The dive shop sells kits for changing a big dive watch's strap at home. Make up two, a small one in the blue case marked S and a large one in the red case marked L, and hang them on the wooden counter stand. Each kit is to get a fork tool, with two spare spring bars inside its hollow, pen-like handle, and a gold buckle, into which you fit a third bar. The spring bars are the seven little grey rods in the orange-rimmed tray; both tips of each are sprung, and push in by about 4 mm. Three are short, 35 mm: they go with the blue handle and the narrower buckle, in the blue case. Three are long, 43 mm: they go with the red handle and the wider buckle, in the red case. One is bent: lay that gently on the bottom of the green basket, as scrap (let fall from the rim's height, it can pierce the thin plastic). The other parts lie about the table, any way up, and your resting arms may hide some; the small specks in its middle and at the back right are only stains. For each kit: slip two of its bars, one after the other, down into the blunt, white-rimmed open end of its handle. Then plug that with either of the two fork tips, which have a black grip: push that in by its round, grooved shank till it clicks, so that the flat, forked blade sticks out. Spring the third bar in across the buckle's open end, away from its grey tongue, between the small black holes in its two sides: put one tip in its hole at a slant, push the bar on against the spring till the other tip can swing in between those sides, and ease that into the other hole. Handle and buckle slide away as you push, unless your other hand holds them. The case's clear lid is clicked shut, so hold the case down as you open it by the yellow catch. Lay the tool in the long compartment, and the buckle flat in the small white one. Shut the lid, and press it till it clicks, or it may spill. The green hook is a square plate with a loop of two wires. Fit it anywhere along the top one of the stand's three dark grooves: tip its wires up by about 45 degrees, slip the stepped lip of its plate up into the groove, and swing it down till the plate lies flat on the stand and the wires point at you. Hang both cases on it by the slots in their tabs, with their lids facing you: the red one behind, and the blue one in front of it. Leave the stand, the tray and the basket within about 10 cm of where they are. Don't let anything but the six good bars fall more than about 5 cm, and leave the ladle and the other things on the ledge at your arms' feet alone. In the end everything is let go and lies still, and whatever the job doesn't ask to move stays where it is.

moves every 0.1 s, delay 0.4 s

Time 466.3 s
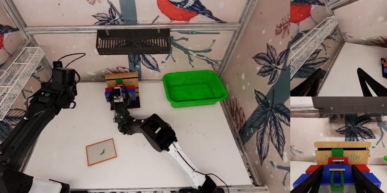C550 R460678414491483598600500509064 L399636378440543568580535548083

R501510501497501498500
R503503496496502498500
R506496492496504499500
R508492483497504499500
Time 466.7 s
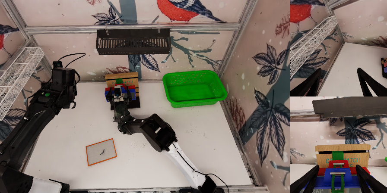C550 R460676414491480598599503510084 L399636378440543568580535548083

R510482477498504501500
R508475464
R505472455502501503500
R503475463503501504500
R502483464498501503493
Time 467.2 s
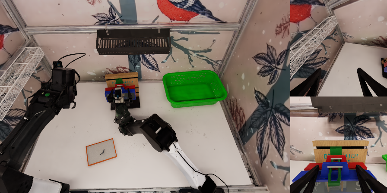C550 R463680412493485599600499507084 L399636378440543568580535548083

R502492463492502503493
R504495467491503502500
R499495464487503503488
R497501461483504502488
